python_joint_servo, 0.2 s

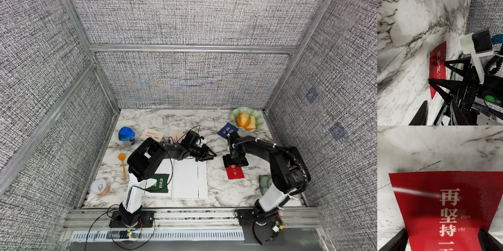R joints 17 97 56 -48 0 12, 265 -228 14, 1 -2 -100, 7 -100 2, 82. L joints -40 120 66 15 45 -64, 299 -108 65, -4 -90 -44, 3 -44 90, 27. Camera -141 52 868, 64 -2 -77, -2 -100 2
right.servo_j([0.300, 1.697, 0.969, -0.839, 0.007, 0.216])
right.gripper.move(0.082)
left.servo_j([-0.696, 2.094, 1.161, 0.262, 0.790, -1.114])
left.gripper.move(0.027)

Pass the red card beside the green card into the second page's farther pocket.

right.servo_j([0.277, 1.706, 0.955, -0.836, -0.043, 0.192])
right.gripper.move(0.077)
left.servo_j([-0.715, 2.118, 1.182, 0.283, 0.772, -1.132])
